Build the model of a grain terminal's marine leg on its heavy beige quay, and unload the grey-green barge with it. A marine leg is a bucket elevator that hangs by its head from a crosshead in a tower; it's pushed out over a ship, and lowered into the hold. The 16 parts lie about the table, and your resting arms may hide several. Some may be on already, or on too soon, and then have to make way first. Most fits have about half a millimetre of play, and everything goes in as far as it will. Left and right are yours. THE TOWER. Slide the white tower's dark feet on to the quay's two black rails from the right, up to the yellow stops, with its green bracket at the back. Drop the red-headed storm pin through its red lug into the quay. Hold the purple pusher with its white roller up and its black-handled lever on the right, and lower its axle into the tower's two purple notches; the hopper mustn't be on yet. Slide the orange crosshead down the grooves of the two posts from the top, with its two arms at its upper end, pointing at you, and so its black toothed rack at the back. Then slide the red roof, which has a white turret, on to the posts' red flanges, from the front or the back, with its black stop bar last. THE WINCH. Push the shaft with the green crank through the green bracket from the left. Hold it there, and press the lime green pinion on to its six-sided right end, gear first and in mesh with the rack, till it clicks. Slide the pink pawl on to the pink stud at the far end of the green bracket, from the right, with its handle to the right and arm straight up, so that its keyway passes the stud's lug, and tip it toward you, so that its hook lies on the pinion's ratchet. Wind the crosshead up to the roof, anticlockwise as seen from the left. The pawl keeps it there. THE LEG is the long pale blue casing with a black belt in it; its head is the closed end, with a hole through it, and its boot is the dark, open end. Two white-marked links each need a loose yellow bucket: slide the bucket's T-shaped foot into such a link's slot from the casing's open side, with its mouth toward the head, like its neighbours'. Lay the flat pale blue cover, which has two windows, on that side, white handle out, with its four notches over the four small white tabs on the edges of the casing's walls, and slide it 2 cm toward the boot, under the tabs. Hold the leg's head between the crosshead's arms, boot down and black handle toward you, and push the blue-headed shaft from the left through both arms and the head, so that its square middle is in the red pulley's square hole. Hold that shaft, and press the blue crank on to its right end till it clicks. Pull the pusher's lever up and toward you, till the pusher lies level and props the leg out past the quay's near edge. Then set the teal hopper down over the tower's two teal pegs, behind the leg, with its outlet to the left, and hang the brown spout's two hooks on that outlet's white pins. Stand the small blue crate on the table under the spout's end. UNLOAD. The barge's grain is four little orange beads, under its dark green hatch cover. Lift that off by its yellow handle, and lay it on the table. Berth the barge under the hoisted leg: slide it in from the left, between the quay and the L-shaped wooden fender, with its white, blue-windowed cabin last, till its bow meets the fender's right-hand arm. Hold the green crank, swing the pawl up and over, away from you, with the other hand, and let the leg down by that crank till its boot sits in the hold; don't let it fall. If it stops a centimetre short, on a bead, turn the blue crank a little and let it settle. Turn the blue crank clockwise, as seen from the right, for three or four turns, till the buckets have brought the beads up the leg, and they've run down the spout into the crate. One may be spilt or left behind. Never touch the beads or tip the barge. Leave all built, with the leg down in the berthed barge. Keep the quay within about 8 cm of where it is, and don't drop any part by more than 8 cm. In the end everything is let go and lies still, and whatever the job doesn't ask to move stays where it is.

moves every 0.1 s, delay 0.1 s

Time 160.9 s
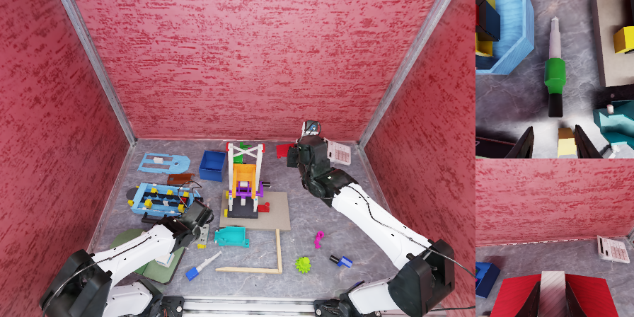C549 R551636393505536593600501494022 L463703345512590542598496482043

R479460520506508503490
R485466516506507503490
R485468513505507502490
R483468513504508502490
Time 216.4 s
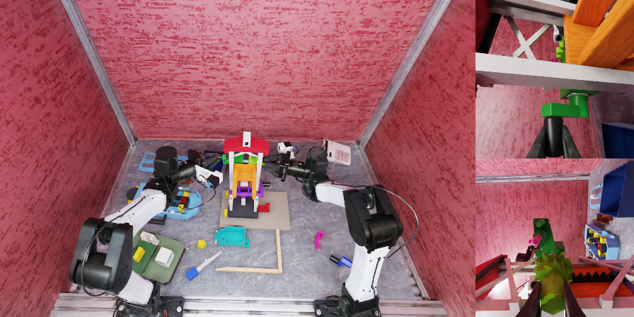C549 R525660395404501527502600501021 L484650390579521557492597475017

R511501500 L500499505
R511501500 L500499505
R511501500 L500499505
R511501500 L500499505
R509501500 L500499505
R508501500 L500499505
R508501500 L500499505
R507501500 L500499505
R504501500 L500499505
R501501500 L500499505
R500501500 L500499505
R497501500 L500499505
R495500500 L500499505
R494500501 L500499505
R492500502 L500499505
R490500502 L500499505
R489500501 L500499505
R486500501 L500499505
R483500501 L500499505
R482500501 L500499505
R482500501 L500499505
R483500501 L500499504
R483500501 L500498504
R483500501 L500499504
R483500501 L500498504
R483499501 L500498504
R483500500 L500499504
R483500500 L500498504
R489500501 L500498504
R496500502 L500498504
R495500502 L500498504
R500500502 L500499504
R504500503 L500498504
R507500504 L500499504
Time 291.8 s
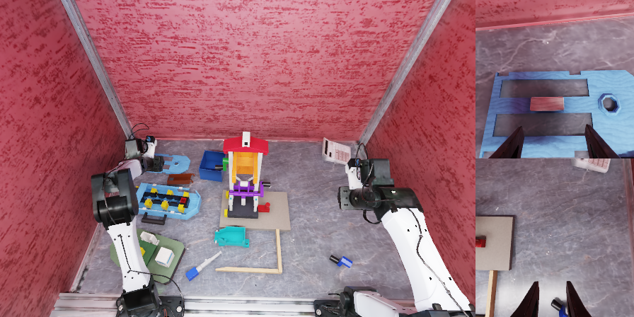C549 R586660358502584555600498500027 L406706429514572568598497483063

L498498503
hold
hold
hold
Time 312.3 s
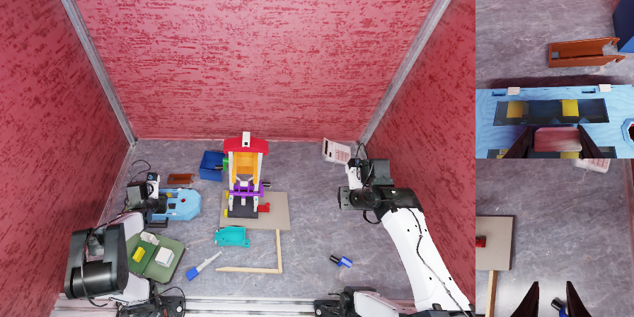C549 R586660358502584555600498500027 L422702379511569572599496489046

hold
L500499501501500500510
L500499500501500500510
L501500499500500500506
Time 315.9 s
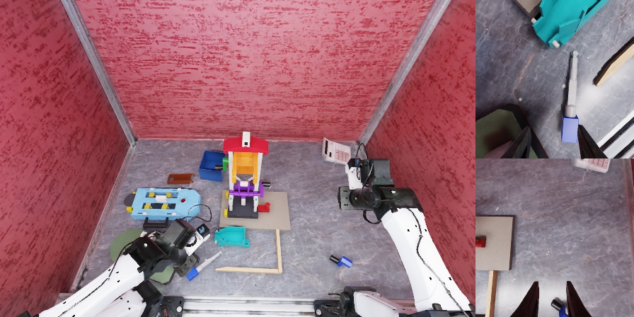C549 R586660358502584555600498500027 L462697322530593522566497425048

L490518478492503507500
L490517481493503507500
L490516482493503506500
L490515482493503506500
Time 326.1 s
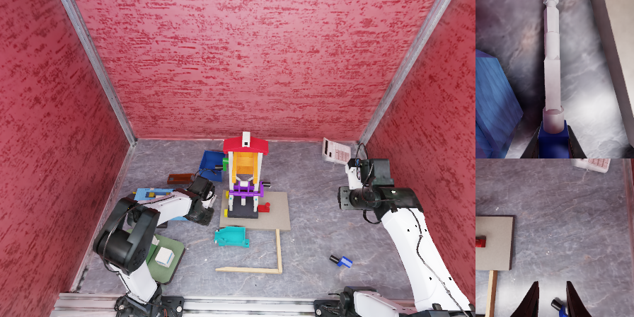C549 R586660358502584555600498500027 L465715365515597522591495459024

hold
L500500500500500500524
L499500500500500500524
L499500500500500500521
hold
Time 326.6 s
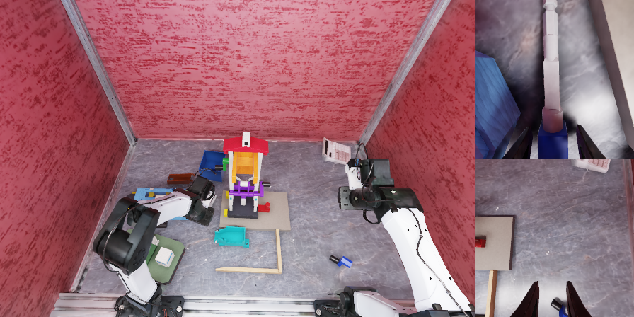C549 R586660358502584555600498500027 L466714365515596522591495460046

hold
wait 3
L497487496
L496473492
L492461490499503501500
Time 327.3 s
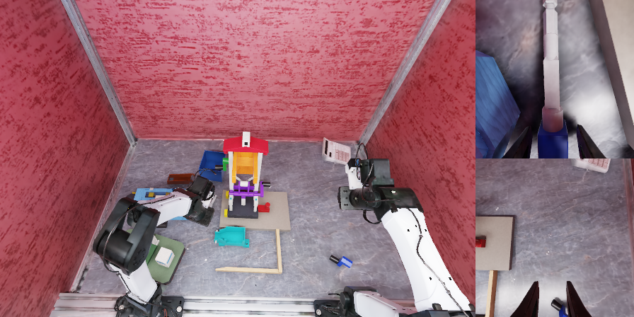C549 R586660358502584555600498500027 L465714364515597521591495460046

L491452491500506501500
L485451493499514503500
L479457490497520505500
L475466487495525506500
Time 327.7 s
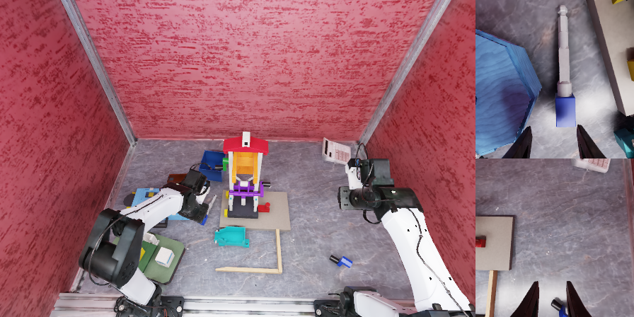C549 R586660358502584555600498500027 L460702363513597521590497457046

L475471485494529507500
L479479486494531506500
L482485488494532505500
L484492489495532505488
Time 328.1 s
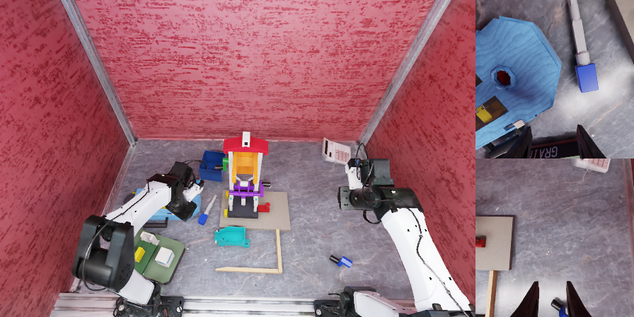C549 R586660358502584555600498500027 L450696362508599512579501438046

L485495491495532504488
L485498493496532504493
L484500494496532504500
L484502495495531505500
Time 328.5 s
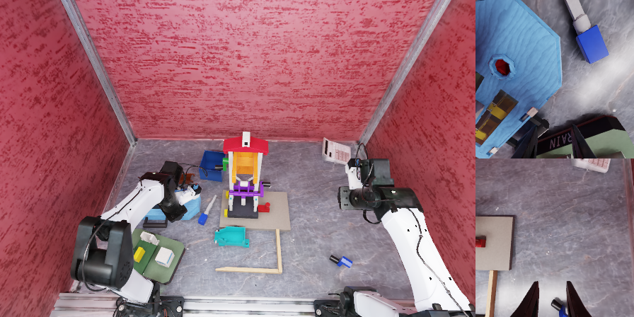C549 R586660358502584555600498500027 L444696360505600506560502420035

L483504494494531506500
L482506493494531506500
L481505494494531506500
L482505493494530505500
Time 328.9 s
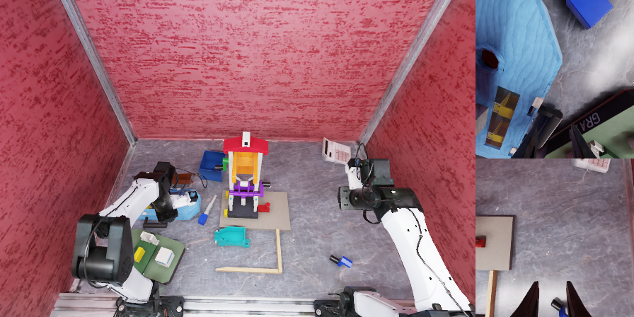C549 R586660358502584555600498500027 L437698360499600501537502407035

L485506492494527505500
L489506492494523504500
L495505492495517502500
L497505493495515501500
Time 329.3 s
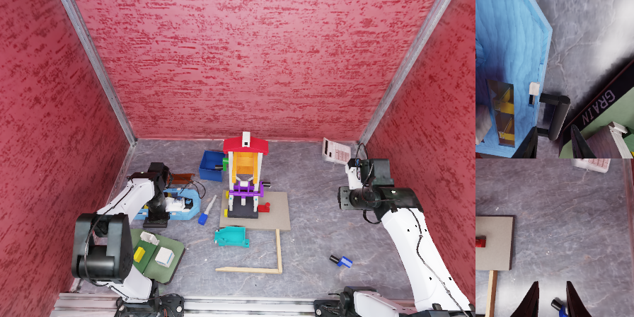C549 R586660358502584555600498500027 L432699360493600499516500401035

L497504493496513501500
L496505494496513501500
L495505494496512501500
L495505495496512501500
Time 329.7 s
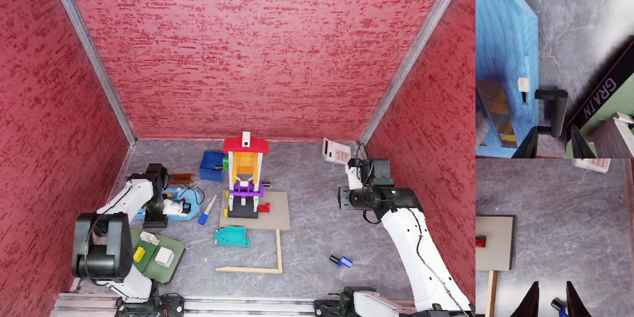C549 R586660358502584555600498500027 L431700359490600498507498400035

L497504495496511501500
L501503495497508500500
L503503496497506499500
L504502496497504499500
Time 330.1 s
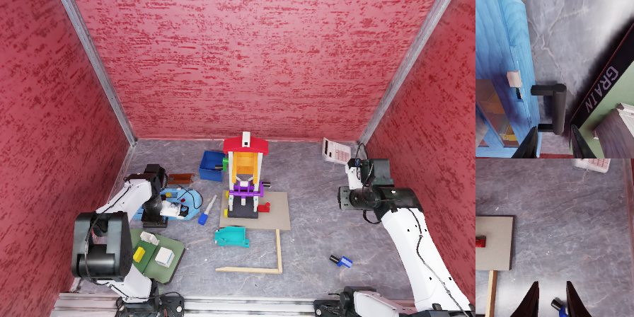C549 R586660358502584555600498500027 L428701359488599497498497400035

L504502496498503498500
L504502496498502498500
L504501496498502498500
L504501497
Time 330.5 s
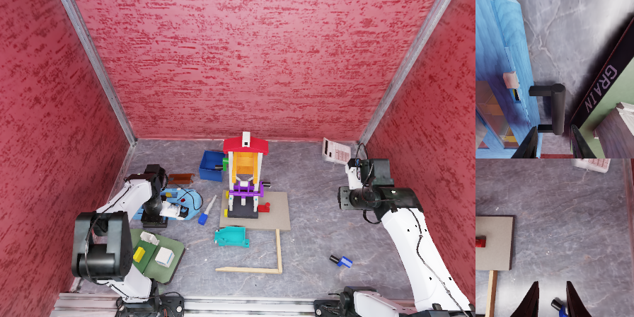C549 R586660358502584555600498500027 L428701359487599497496496400035

L504501497
L504501497
L503501497
L502500498
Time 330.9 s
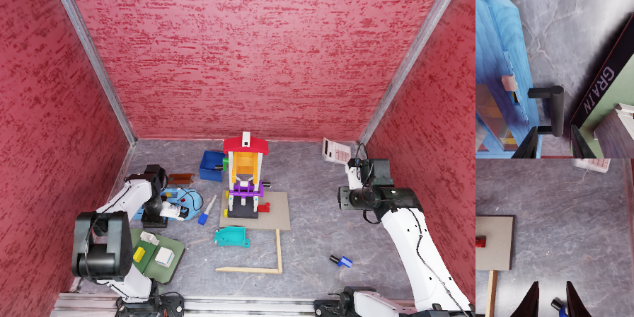C549 R586660358502584555600498500027 L429701358488599496495495400035

hold
hold
hold
hold
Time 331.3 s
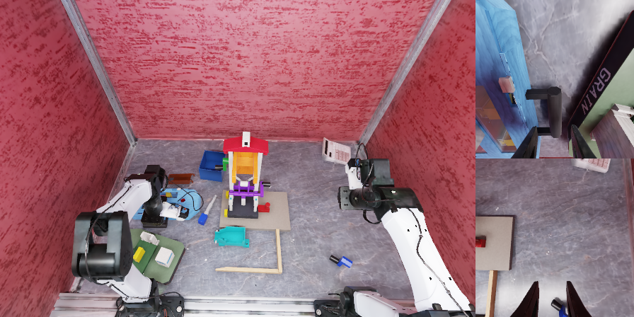C549 R586660358502584555600498500027 L429701358489599495495494400035

hold
L499509501
L499517501
L499520501
L499518504
L499513508504499500500
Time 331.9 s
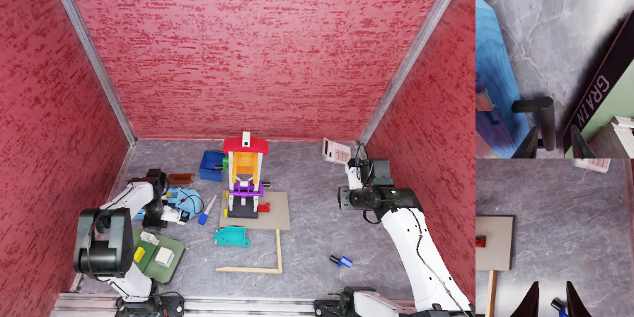C549 R586660358502584555600498500027 L429707356489599491495491401035

L498511509504500500500
L498510509504500500500
L498509508503500500500
L498507507503499500500
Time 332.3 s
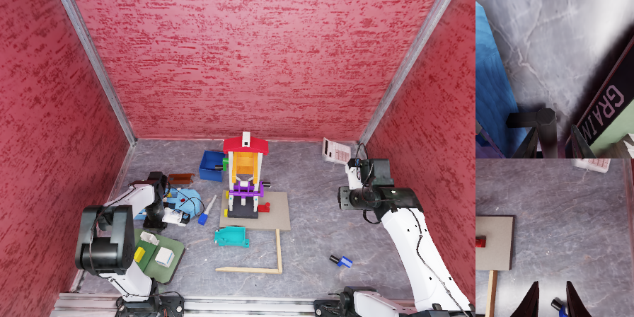C549 R586660358502584555600498500027 L429710356489599492495492400035

L498506507503499500500
L498505505
L498506505
L498504505
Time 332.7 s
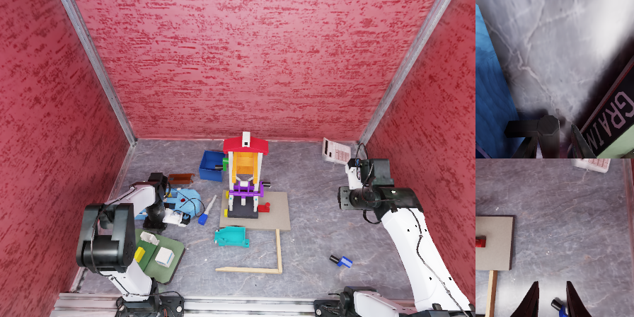C549 R586660358502584555600498500027 L429712357489599493495492400035

L498503505
L498502504
L499501504
L499501504
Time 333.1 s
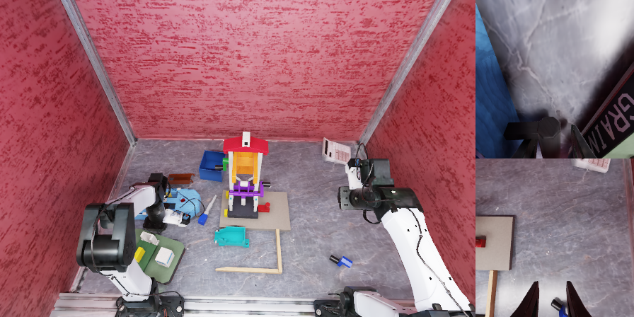C549 R586660358502584555600498500027 L429713357489599493495493400035

L499501504
L499501504
L499501503
L499500502
hold
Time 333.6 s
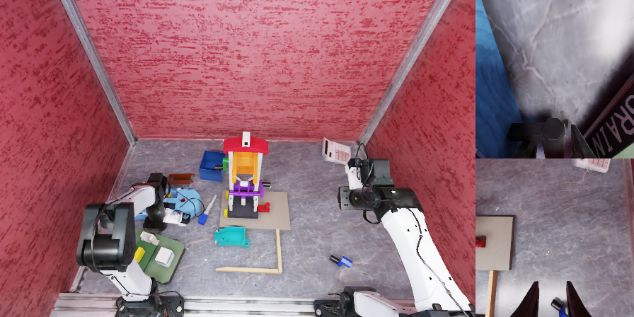C549 R586660358502584555600498500027 L429713358489599495496494400035

hold
hold
hold
L500500499500500500466
L500500499500500500466
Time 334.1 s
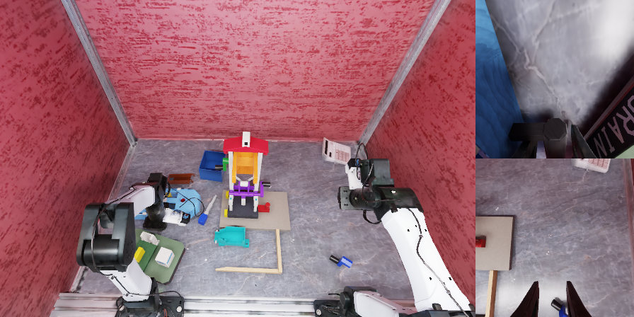C549 R586660358502584555600498500027 L429713358489599495496494400026

L500500499500500500485
L500500500500500500484
L500500500500500500484
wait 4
L500486500
L500473500
L500460500
L500449502
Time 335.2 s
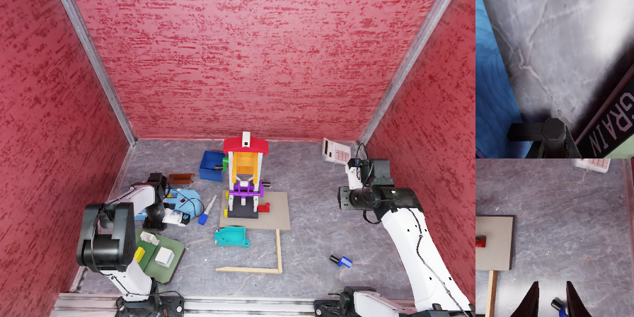C549 R586660358502584555600498500027 L429712356490599492495491401018

L499441508505500500490
L498437513508500501490
L497451513508500502490
L497466510507500502490
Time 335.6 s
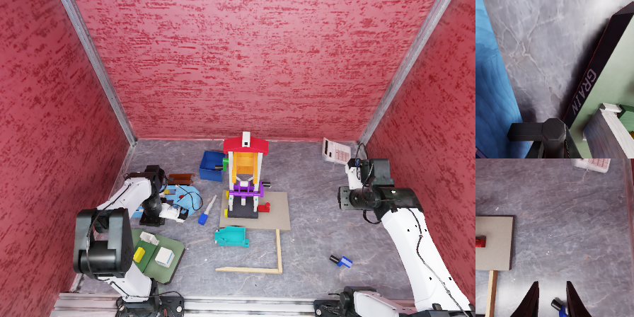C549 R586660358502584555600498500027 L429700356491599489496488401018

L497478507506500502490
L497482509507500502490
L497482513508500502490
L497482515509500502490
